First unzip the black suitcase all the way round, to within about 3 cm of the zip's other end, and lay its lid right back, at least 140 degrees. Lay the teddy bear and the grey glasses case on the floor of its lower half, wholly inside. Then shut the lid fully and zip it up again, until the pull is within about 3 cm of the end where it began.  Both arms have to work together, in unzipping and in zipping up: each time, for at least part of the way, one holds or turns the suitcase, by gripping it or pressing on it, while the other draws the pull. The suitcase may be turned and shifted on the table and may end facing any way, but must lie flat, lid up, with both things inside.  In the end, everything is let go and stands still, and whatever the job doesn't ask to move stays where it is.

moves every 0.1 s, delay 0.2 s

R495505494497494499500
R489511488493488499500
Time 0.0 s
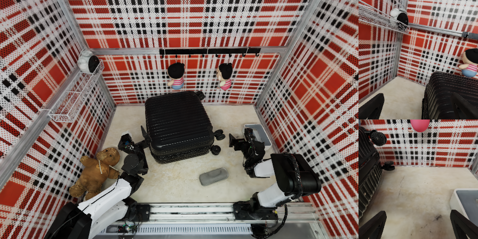C551 R582690375490521597599501510091 L439650356469484594594480528090

R484516483490483498500
R481517480489480498500
R480517476488477497500
R481517471487475497500
R482514468488474496500
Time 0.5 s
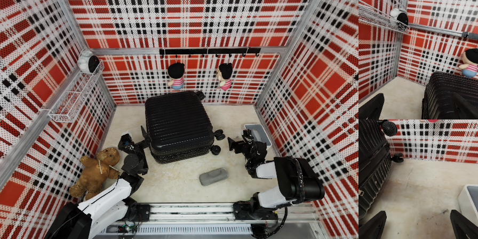C551 R579694370474530592596502527091 L439650356469484594594480528090

R480513466488473496500
R478511467488472495500
R478508468489472495500
R479504467490472495500
R479504465490472495500
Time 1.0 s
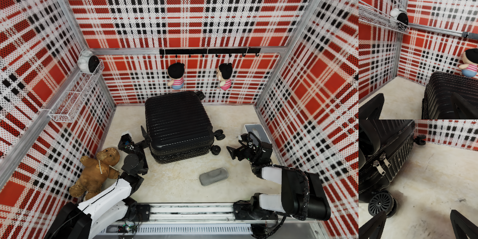C551 R574697361452543577585501552091 L439650356469484594594480528090

R479502464490472494500
R479501464490472494500
R480499464491473493500
R480499463491473493500
R479500463492473493500
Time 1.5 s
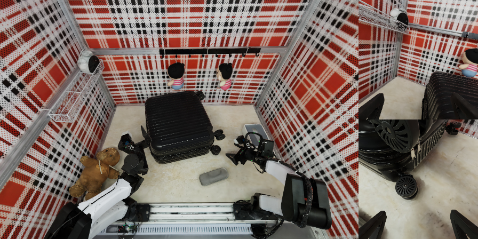C551 R569697353438554557568500573091 L439650356469484594594480528090

R479500462491473493500
R479501462491473493500
R481501463491473492500
R483502464492474491500
R485503464493474490500
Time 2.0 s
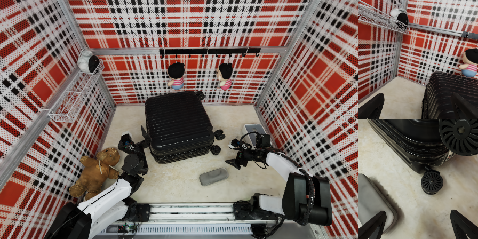C551 R562696344431565532540498592091 L439650356469484594594480528090

R486503464493475489500
R487503465494475488500
R487502466494476488500
R488502466494476488500
R490502467495478488500
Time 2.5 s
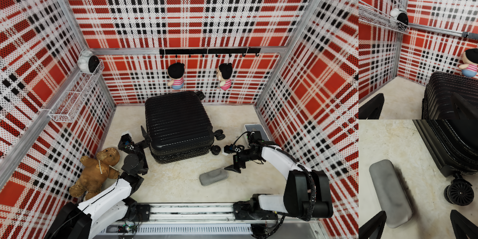C551 R555697335435575509509496600091 L439650356469484594594480528090

R492501470495480489500
R495501474495484491500
R496499478496487493500
R496498481496490495500
R495497483496491496500
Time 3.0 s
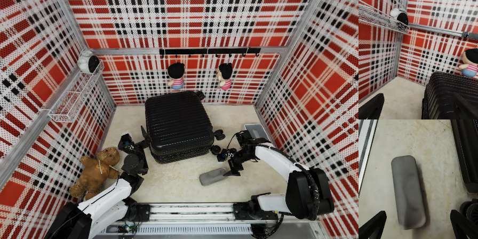C551 R550698328444582494484496599091 L439650356469484594594480528090

R495496485496492496500
R495496485496492497500
R496496485496492497500
R498497486496494497500
R500497488496496497500
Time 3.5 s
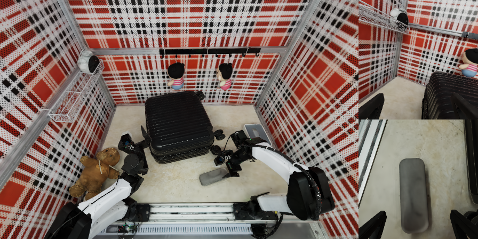C551 R547697325447584490474496597091 L439650356469484594594480528090

R501497490495498498500
R502497490495499498500
R501497490495499499500
R501497490495499499500
R501497491496499499500
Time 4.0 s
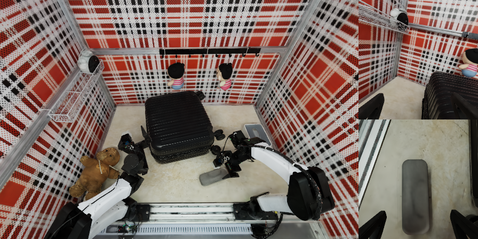C551 R547697324449585488472496596091 L439650356469484594594480528090

R501498493497499499500
R501499496
R500500498
hold
hold
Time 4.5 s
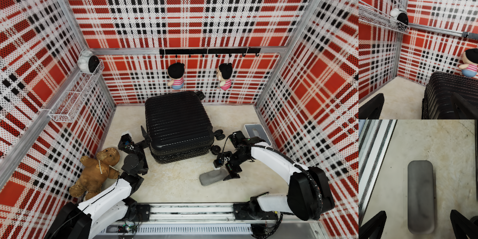C551 R547697322450585485471500596091 L439650356469484594594480528090

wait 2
R495513502
R489526503500499500500
R488535503
R490537504
R493525507502502501500
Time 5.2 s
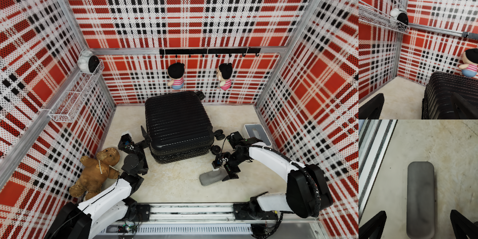C551 R545702321451585481468502595091 L439650356469484594594480528090

R494521508503502502500
R495519507503502501500
R496520503
R497516502
R499514502
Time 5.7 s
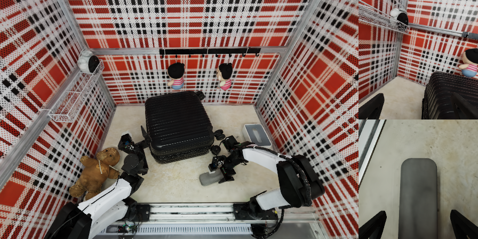C551 R543710322451585482468501595091 L439650356469484594594480528090

R500513502
R500514500
R500515500
R500514500
R501513500
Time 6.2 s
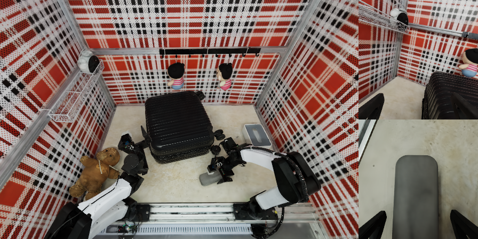C551 R542714323450585483468500595091 L439650356469484594594480528090

R501509499
R501507499
R501505499
R501505498
R501505498
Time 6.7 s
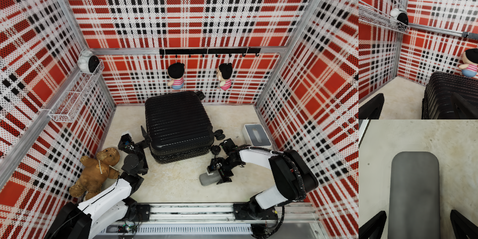C551 R542716323450585484468500595091 L439650356469484594594480528090

R502505497
R501504498
R501503499
hold
hold
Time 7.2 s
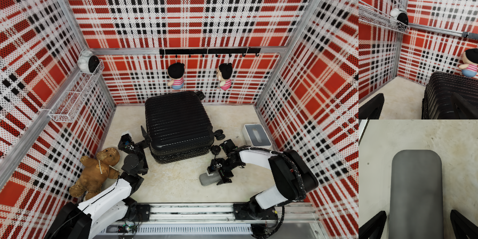C551 R542717323450585484469500595091 L439650356469484594594480528090

hold
hold
R500500500500499500460
R500500500500499500460
R500499500500499500478
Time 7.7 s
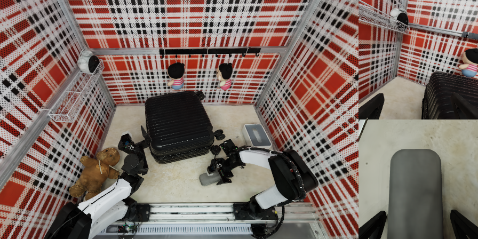C551 R542717323450585484470500595073 L439650356469484594594480528090

R500499500500500500492
R500499500500500500491
R500499500500500500491
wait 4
R502488495498500499490
R504476489495500498490
R505470484497501499490
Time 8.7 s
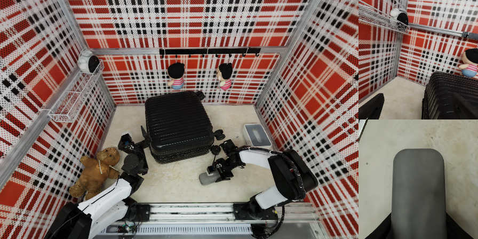C551 R543717323450585483470501595060 L439650356469484594594480528090

R502467482501501501490
R502479477503501502490
R502493471502501502490
R503502476
R501508485
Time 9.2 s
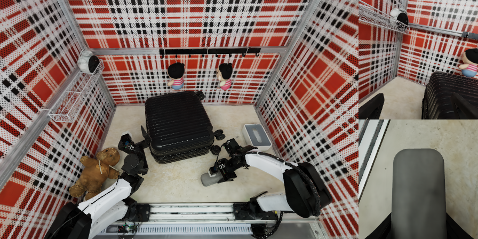C551 R544709316450586485469498595060 L439650356469484594594480528090

R498509495501501502490
R497509497503500503490
R497509500503500503490
R496507504503500503490
R495506505503500503490
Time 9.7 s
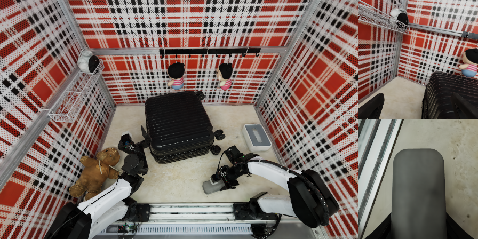C551 R545713310452586483469502595060 L439650356469484594594480528090

R496505504502500503490
R497505502
R498506500501500502490
R498507499500500501490
R498505500
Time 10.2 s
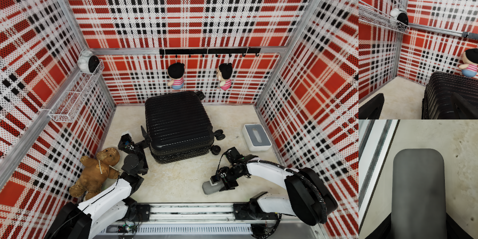C551 R545716310451586484469501595060 L439650356469484594594480528090

R497502501
R497500502
R497500501
R497500501
R497500501
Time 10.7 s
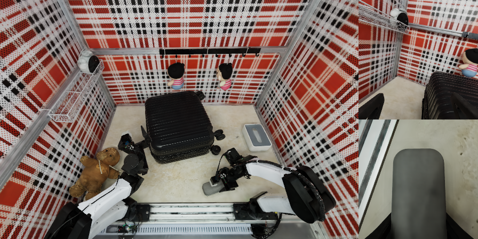C551 R545717310452586483469501595060 L439650356469484594594480528090

R497499501
R498499500
hold
hold
hold
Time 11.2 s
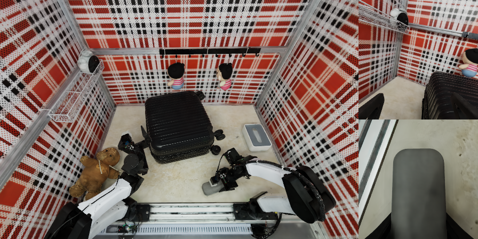C551 R545717310451586484469500595060 L439650356469484594594480528090

R499499500500501501516
R499499500500500501516
R499499500500500501512
hold
hold
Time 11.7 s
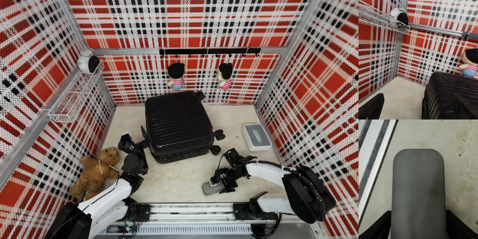C551 R545717310450585484469500595074 L439650356469484594594480528090

hold
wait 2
R503488494497500499500
R506477489494499498500
R506465492495499499500
R504460498496498501500
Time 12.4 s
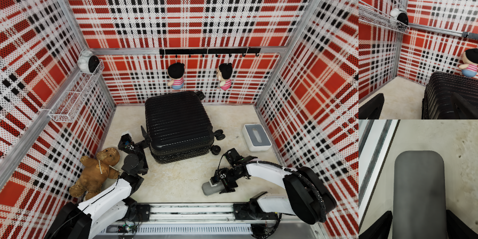C551 R545715309450585483469501595074 L439650356469484594594480528090

R508460509495500505487
R512461519494502509487
R514467526494505510476
R512474527494504511483
R511478526494505511491
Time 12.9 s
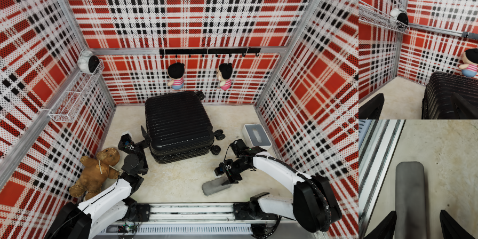C551 R548699318443581486474498597054 L439650356469484594594480528090

R507483519495503509500
R507486523496504509481
R507489528496505509481
R510491536496507510490
R508493530497505508500
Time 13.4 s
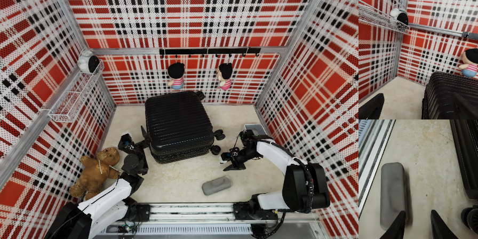C551 R552693330433573489483499598027 L439650356469484594594480528090

R508497529498504508483
R508500531498504509483
R511503538498505510491
R509503528498503507500
R507502529499502508490
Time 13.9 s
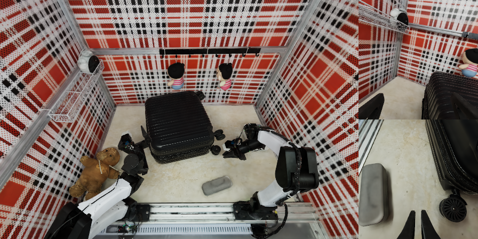C551 R557693345425566495491498600011 L439650356469484594594480528090

R507502532498502509490
R508504537497502510500
R506500538496503511500
R502494537494502512500
R499490532494502511500
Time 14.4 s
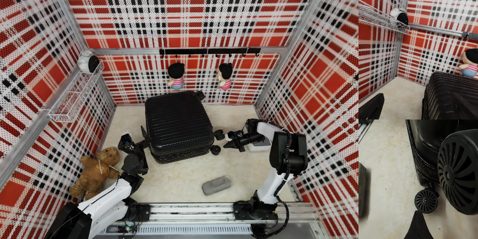C551 R560695360419559498495496600000 L439650356469484594594480528090

R494481535492503512500
R489474535490503513500
R484468537490503513500
R481468533490503512500
R477477520490502509500
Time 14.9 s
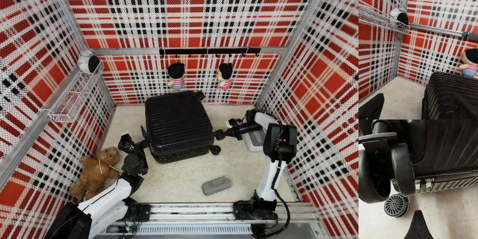C551 R560687379412548502498493600000 L439650356469484594594480528090

R477486512491501507500
R479496501491501504500
R482503496492500502500
R482505495493500502500
R481502495495501503500
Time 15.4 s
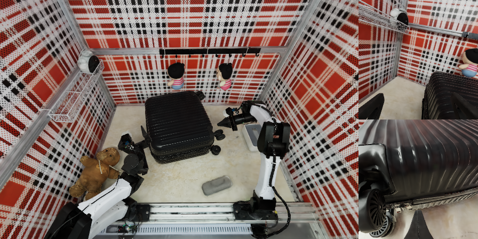C551 R551680385409542500498496600000 L439650356469484594594480528090

R480494494496500505500
R480486492497499507500
R482483491499498506500
R485485488500498505500
R486489486500498503500
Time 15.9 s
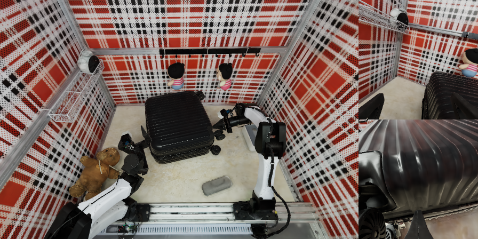C551 R544681382407537496496502600000 L439650356469484594594480528090

R485490484500498503500
R481489480499498504500
R477489477498498504500
R474489474496498504500
R470488473495497505500
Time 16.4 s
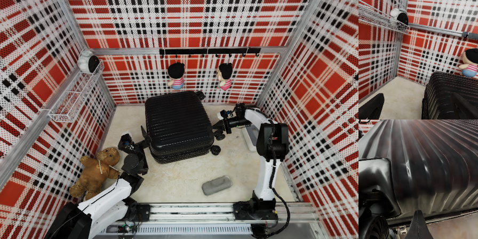C551 R543680380407537500498496600000 L439650356469484594594480528090

R467489471494496505500
R464489470494496505500
R463489469495496505500
R463489469496497505500
R463490471497497505500
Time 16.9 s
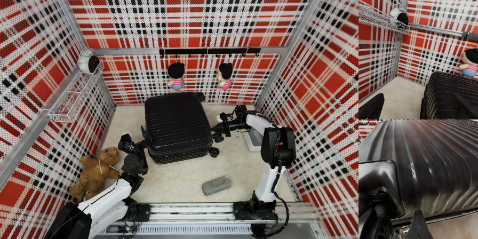C551 R540679375407537504503497600000 L439650356469484594594480528090

R464490473498498505500
R465491474499498504500
R466492475499498503500
R468495476499498502500
R470499477499499500500
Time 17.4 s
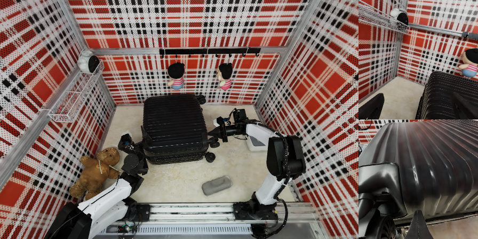C551 R535678367407536508508499600000 L439650356469484594594480528090

R475499482
R481501488500498499500
R486504492499498499500
R489505495500498499500
R491507496500498498500
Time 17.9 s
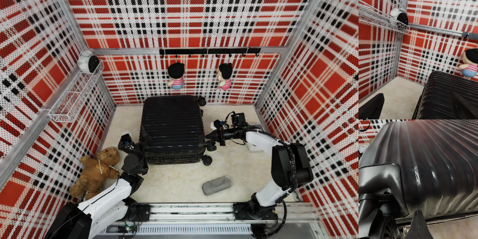C551 R532678363408538511512500599000 L439650356469484594594480528090

R493508497500499497500
R495510498500500496500
R496511499499500495500
R496510499499500495500
R496510499499500495500
R496510498499500496500
R496510498499500496500
R496509498499500496500
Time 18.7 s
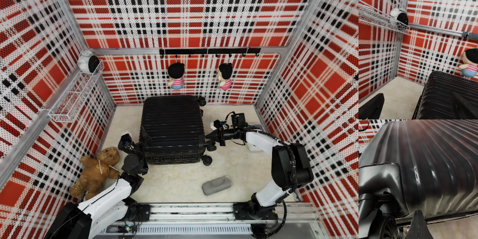C551 R532678363408538512513500599000 L439650356469484594594480528090

R496509499499500496500
R496509498499500497500
R496508498499500497500
R496508498500500497500
R505507498500498498514 L502505501495502501495
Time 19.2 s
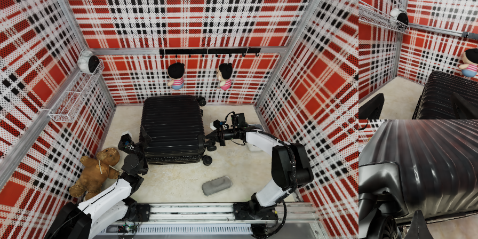C551 R532679363409539512513500599000 L439650356469484594594480528090

R514506498501496500505 L504509503491504501495
R521504498501495502500 L507513504487506502493
R526500501501494504500 L510513506485508502495
R533505509503495507514 L511510506484509501486
R535512512505494509515 L511507505484510500488
R529515509504495508509 L509504503486509499494
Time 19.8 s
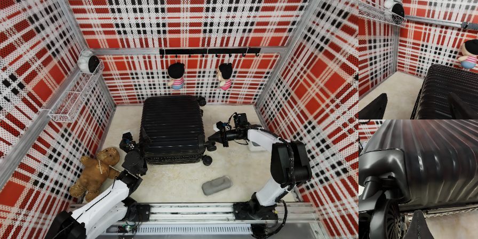C551 R538680363408538509509498600007 L440653357474495596596485525076

R526519496503495511510 L511504504485511499483
R523517484503495514509 L514505505482513500483
R514515478500495514505 L518505507481516500472
R505512477496497512500 L521505508480517500481
R499502483497498509500 L523512510478518502471
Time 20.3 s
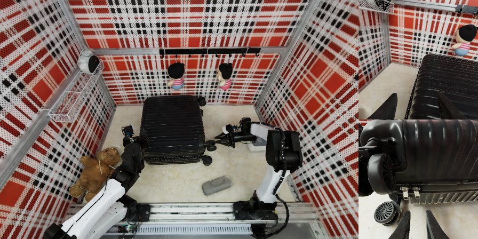C551 R549690363404529504503497600024 L444650359486511598598488515045

R499497489497499506500 L524516511477519504481
R500498495497500505500 L523515509478519504479
R500500497496501504500 L522514507478519505488
R500500499496501503500 L521508505480519506490
R501500499495501503500 L520506505480519507500
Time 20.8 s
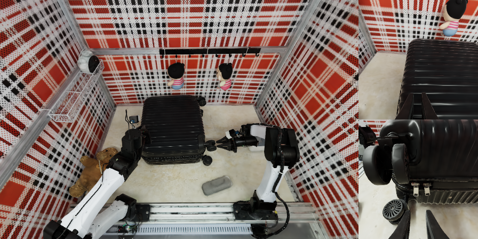C551 R549691359403523501500496600024 L451653364504535593600493498001

R501501499496501502500 L519508506481519507500
R501501500497501501500 L518509507482519507500
R501499502 L516511508485516506500
R501498502 L515512510488514506500
R501499501 L511515508492510504500
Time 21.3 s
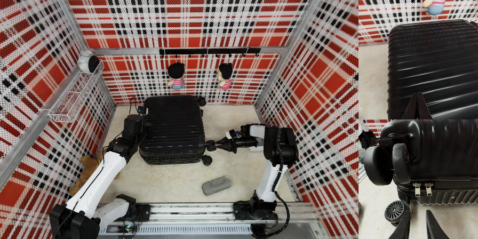C551 R548691358402521501501499600024 L458654369519556581598498479000

L506516508496507503500
L502516504499504501500
L500517503
L500522500499501501500
L499521498498501501500
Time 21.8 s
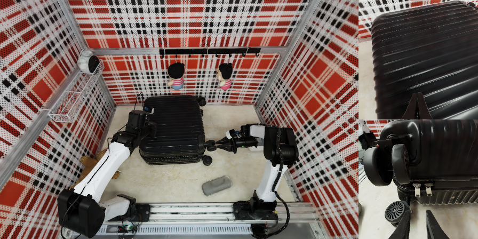C551 R548691358402521501501500600024 L460661371523563575596500471000

L499512500
L498514497497501501500
L497517493494501502500
L496520491492501502500
L496522489491501503500
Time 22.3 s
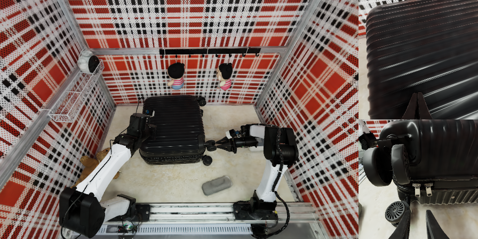C551 R548691358402521501501501600024 L460664371523563575596500471000

L496524488490501503500
L495526486488501504500
L494529484487500504500
L494530482485500505500
L494530482485500505500
L494530482485500504500
L494529483486500504500
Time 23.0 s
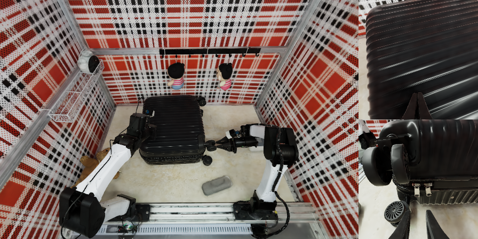C551 R548691359402521501501500600024 L460664371523563574596500471000

L494529483486500504500
L494529483486500504500
L494529483486500504500
L494529483486500504500
L494529483486501504500
R494502504501501500500 L494529483486500504500
R489504509 L494529483486500504500
R484504508 L494529483486500504500
R480504507501501501500 L494529483487500504500
R480503505 L494529483487500504500
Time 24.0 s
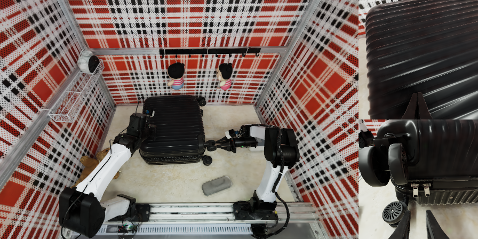C551 R547692360402522502502498600024 L460664371523563574596500471000

R482501506 L494529483487500504500
R486499509 L494529483487500504500
R489500506 L494529483486500504500
R491501503 L494529483487500504500
R492502499500500501500 L494529483487500504500
